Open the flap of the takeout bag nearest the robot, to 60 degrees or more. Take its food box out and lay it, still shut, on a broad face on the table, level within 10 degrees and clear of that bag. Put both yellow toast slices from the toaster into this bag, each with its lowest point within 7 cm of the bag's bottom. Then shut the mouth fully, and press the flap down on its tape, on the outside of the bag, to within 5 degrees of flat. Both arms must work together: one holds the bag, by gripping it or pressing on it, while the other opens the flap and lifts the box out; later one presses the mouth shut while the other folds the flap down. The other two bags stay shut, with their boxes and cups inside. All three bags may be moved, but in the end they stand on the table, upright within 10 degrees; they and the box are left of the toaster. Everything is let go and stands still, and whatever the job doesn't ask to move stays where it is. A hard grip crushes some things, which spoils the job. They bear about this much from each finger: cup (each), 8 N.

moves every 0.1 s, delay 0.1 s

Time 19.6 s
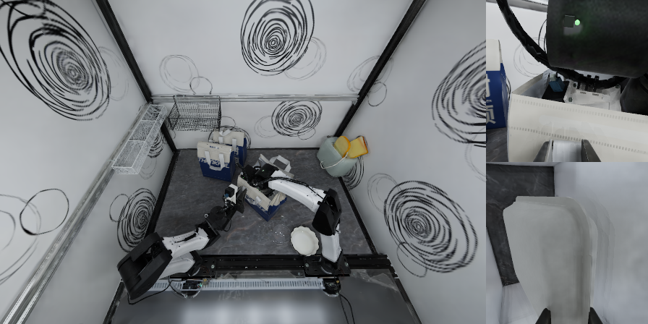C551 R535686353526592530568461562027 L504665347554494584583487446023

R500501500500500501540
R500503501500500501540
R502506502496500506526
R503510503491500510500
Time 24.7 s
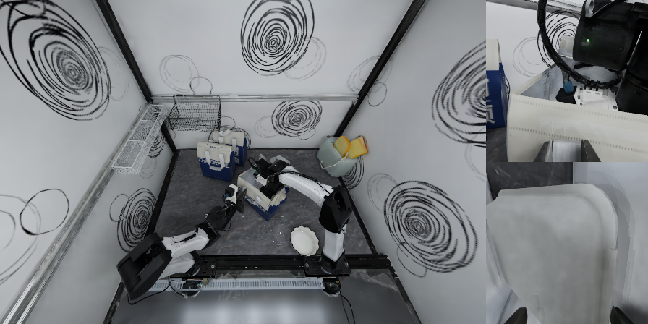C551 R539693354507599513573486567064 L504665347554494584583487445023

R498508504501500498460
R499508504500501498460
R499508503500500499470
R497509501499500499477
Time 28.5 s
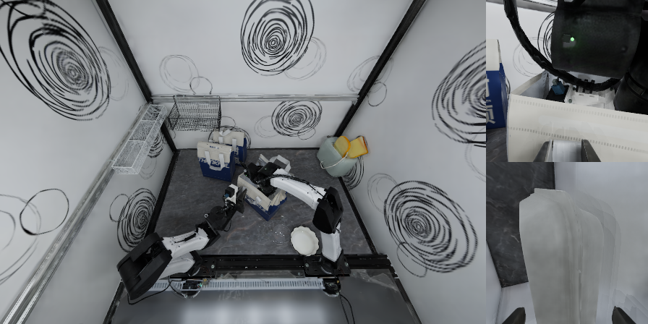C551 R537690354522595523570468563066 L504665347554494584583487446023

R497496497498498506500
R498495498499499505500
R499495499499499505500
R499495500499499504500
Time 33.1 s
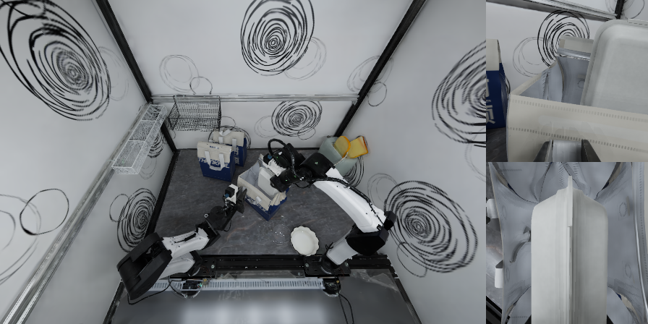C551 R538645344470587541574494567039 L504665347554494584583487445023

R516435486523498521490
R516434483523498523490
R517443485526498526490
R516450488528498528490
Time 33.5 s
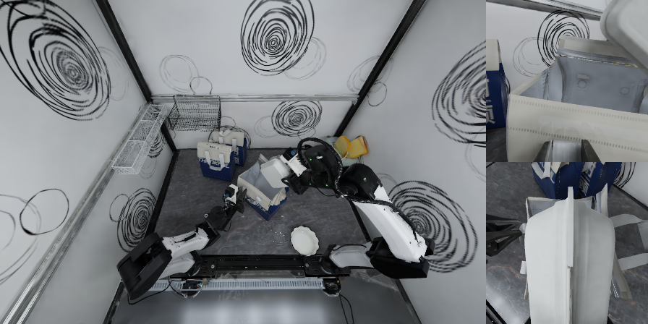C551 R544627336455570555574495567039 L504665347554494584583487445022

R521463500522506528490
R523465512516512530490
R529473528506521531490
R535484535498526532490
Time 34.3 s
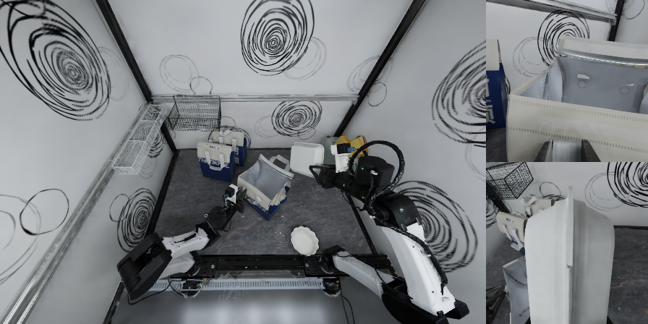C551 R573619344462540583590537523039 L504665347554494584583487445022

R543505534490528534490
R540514534490529534490
R532531530492526535490
R527543527495525536490
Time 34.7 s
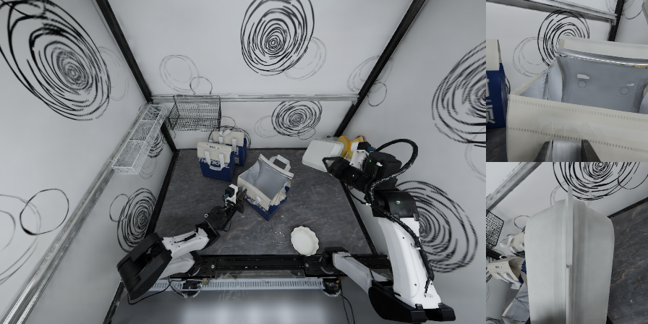C551 R587625353477543587575565488039 L504665347554494584583487445022

R523556523498525536490
R520557521503525536490
R521557522506526536490
R523556524507528535490
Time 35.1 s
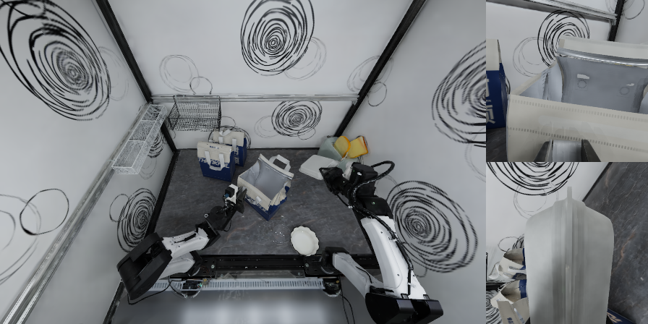C551 R591654356482549585543582462039 L504665347554494584583487445022

R523554524508527532490
R522552523509525528490
R518554520511518518490
R515556517513512510490
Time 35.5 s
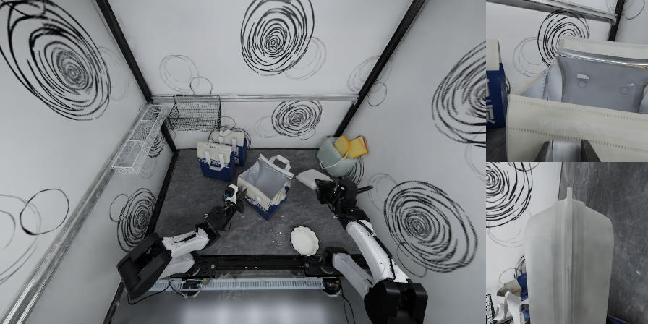C551 R595678358487550586511586451039 L504665347554494584583487445022

R511556514514508503490
R510552514516506500490
R509529516518504498490
R508511515519504498490
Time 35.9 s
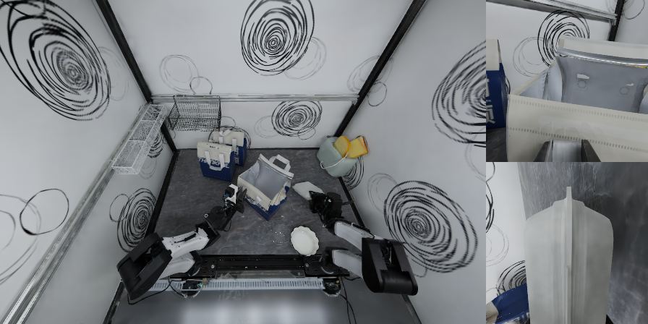C551 R597705361489548587503588452039 L504665347554494584583487445022

R507513505512504498490
R507517499507504499490
R508513496503504499490
R507511493501504499490
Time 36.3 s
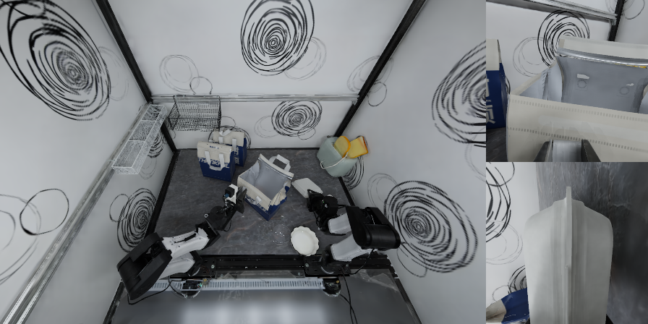C551 R597708364490538592503592462039 L504665347554494584583487445022

R506510490498503499490
R506509490498503499490
R507509490497503499490
R506509490497503499490
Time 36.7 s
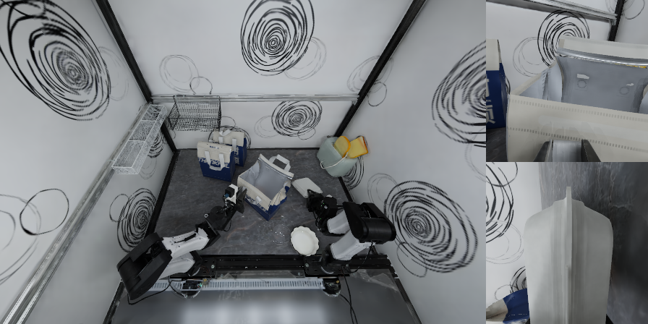C551 R597709364490537592503593463039 L504665347554494584583487445022

R506509492497503499490
R505508494497503499490
R505508496497502499490
R504508497497502499490
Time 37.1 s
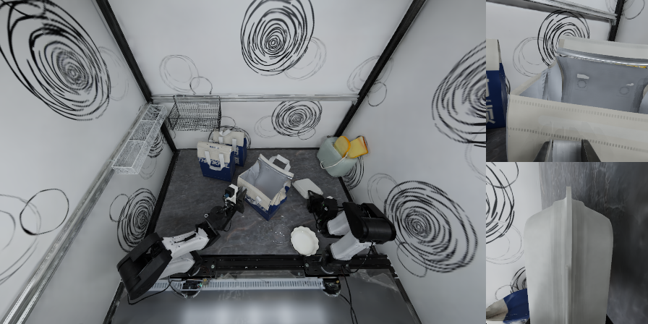C551 R597709363491536593503593464039 L504665347554494584583487445022

R503507497497502499490
R502507497497501499490
R502507497497501500490
R501507497497501500490
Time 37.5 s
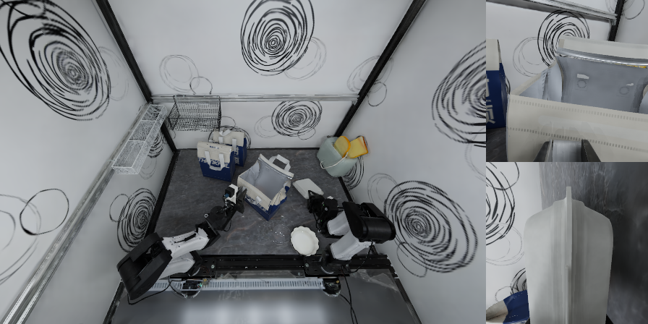C551 R598709363492536593503593464039 L504665347554494584583487445022

R501507497497501500490
R501506497497501500490
R501505498
R500505498
R500505498
R500505498
R500505498
R500505498
R500505498
R500505498
R500504498
R500506496496500500514
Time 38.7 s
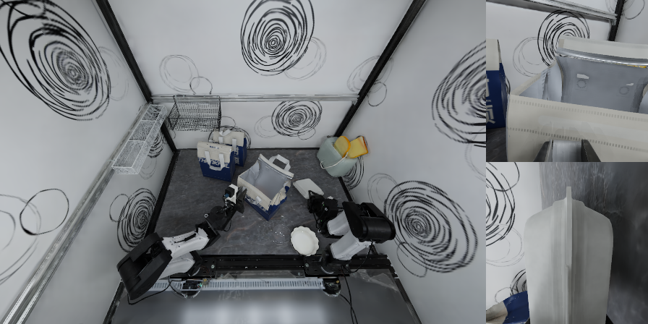C551 R598709363493536593503593464039 L504665347554494584583487446022

R500509494495500500512
R500508492495500500530
R497483503506497500522
R498484492502497500513
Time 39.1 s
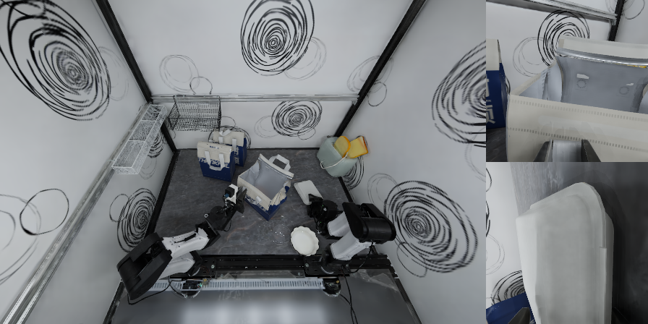C551 R599715359495546589502589454071 L504665347554494584583487445022

R499491478497497500500
R498492469494496499500
R497493466493495500500
R496480475496492496500
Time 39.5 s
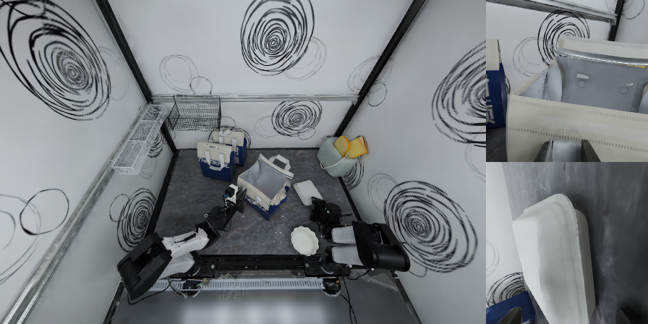C551 R602715348499555583501583445072 L504665347554494584583487445022

R496468484500490494500
R496444501506485487500
R498419518513482482500
R503402532519479478500
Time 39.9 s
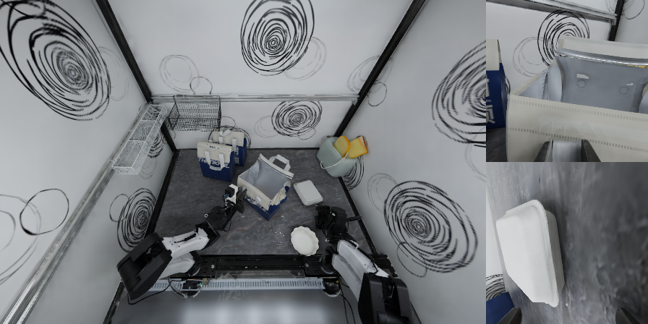C551 R604712340501563578508577437072 L504665347554494584583487445022

R508398538522478475500
R520410545522475469491
R529416553523471463491
R538419561524469457487
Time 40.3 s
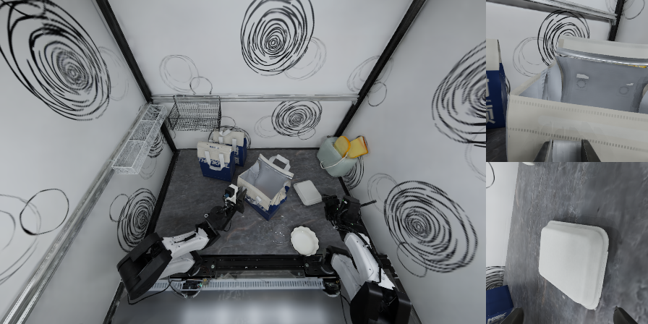C551 R613695347504563578535572440064 L504665347554494584583487445022

R541414567528466453492
R544406572532464450488
R548399575535463447491
R550399575534464446487
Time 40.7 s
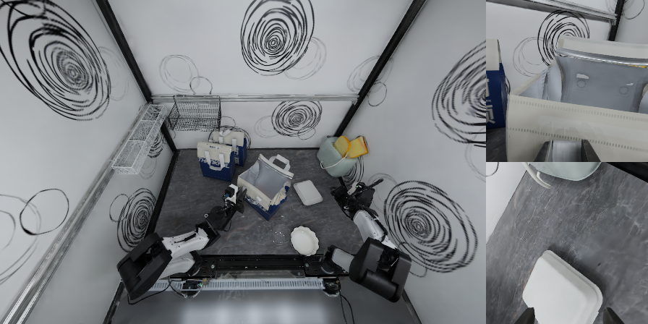C551 R629689360503563578568556453048 L504665347554494584583487445022

R549401572533464445491
R546408569532465446489
R543416565532467447493
R536432560529473458500
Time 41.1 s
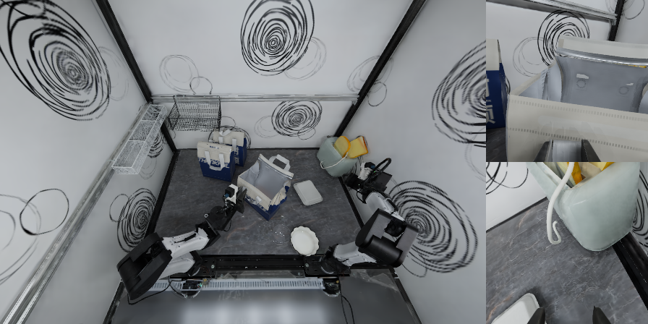C551 R647680376502555584593529479034 L504665347554494584583487446022

R532443556527480470500
R528453553526485478500
R527457552526488483500
R518451542526489484500
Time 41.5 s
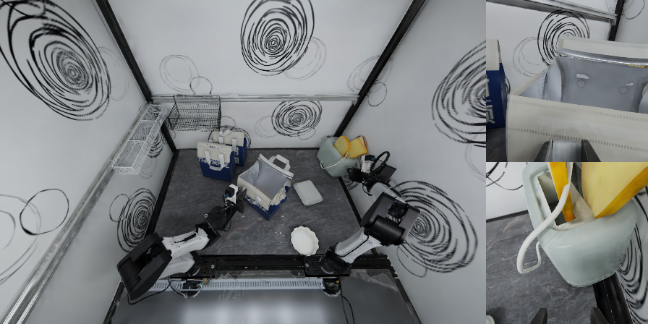C551 R656684386500553585598519488034 L504665347554494584583487446022

R510441532526490485500
R504432525526490484500
R503429524526491484500
R503430523525491485500
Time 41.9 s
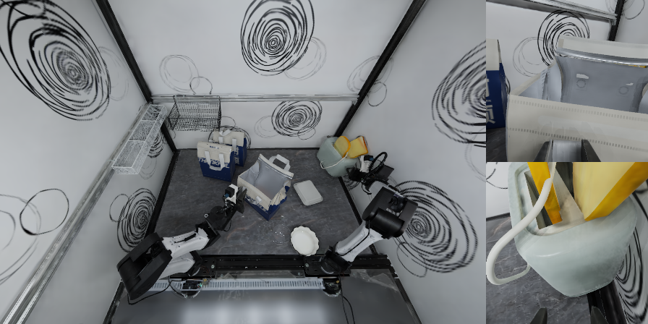C551 R659688390499552585598518490034 L504665347554494584583487445022

R503431522524491485500
R502436520523492486500
R501448515519493488500
R500460510516495490500
